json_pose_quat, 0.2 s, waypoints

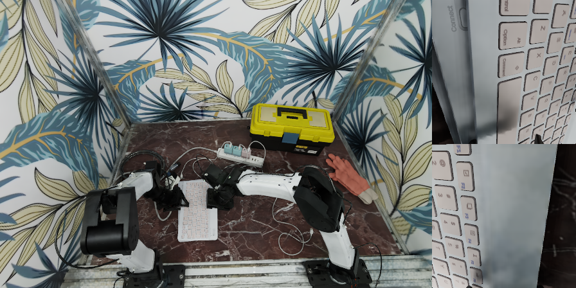R 234 105 29, 1 36 -93, -2 -93 -36, 41. L 240 227 36, -1 -52 -85, 2 -85 52, 41. Camera -91 76 832, 63 1 -78, -2 -100 -3
{"right": {"position": [0.234, 0.105, 0.029], "rotation": [0.182, -0.983, 0.013, -0.003], "gripper": 0.041}, "left": {"position": [0.240, 0.227, 0.036], "rotation": [0.272, 0.962, 0.008, -0.005], "gripper": 0.041}}

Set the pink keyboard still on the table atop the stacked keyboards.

{"right": {"position": [0.237, 0.115, 0.029], "rotation": [0.195, -0.981, 0.000, -0.005], "gripper": 0.064}, "left": {"position": [0.234, 0.238, 0.031], "rotation": [0.259, 0.966, 0.013, -0.009], "gripper": 0.064}}
